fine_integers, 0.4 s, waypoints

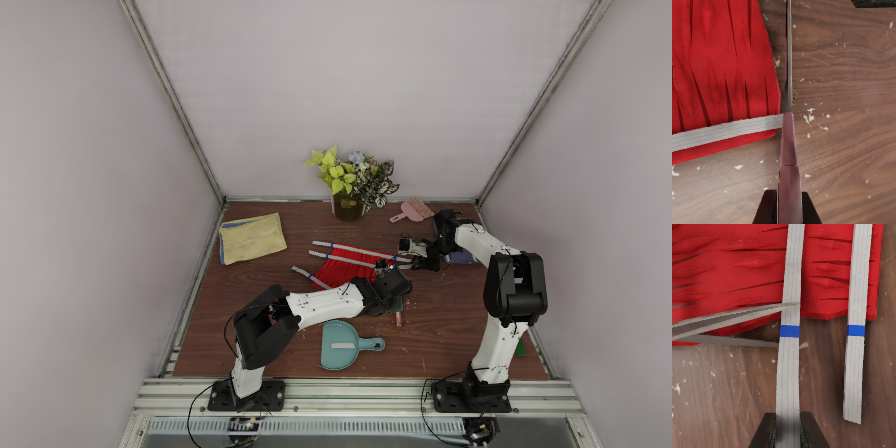R 386 -208 68, 4 44 -90, 99 -17 -4, 12. L 245 -109 93, 34 -42 -84, -11 -90 41, 9. Camera -98 64 895, 63 0 -78, 0 -100 0
38600,-20836,6765,-21344,-17854,-4616,1200,24497,-10869,9279,26543,-425,5018,898

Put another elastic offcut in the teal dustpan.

38553,-20798,6807,-21253,-17881,-4773,708,26169,-11579,9078,26336,-472,5728,0
